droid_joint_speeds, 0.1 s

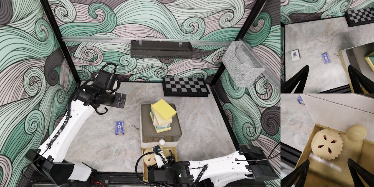R joints 93 77 43 -41 34 64, 76 -46 78, 54 25 -80, 42 -91 0, 92. L joints -25 80 95 -70 -6 -12, 311 181 305, 58 -16 -80, -20 -98 4, 92. Camera -144 60 877, 66 -1 -75, 2 -100 2

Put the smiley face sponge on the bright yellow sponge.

[-0.08, 0.13, -0.12, 0.24, 0.01, -0.03, 0.00, 0.00, 0.00, 0.00, 0.00, 0.00, 0.00, 0.00]
